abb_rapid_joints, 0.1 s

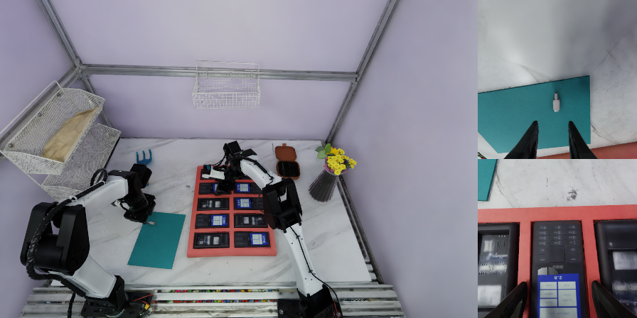R joints 28 144 126 -55 -31 -60, 444 30 39, -3 57 -82, 100 4 -1, 67. L joints -4 94 62 -58 0 -82, 276 284 59, -2 0 -100, 98 -22 -2, 32. Camera -98 -54 862, 65 0 -76, 3 -100 3
T_ROB_R: MoveAbsJ [28.0,144.2,125.7,-54.5,-31.2,-60.2], vmax, fine, tool0;
T_ROB_R: g_MoveTo 66.6;
T_ROB_L: MoveAbsJ [-3.7,94.4,61.5,-57.9,-0.5,-81.6], vmax, fine, tool0;
T_ROB_L: g_MoveTo 31.8;

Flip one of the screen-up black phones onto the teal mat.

T_ROB_R: MoveAbsJ [28.2,144.1,126.1,-55.3,-31.1,-60.6], vmax, fine, tool0;
T_ROB_R: g_MoveTo 67.1;
T_ROB_L: g_MoveTo 32.5;
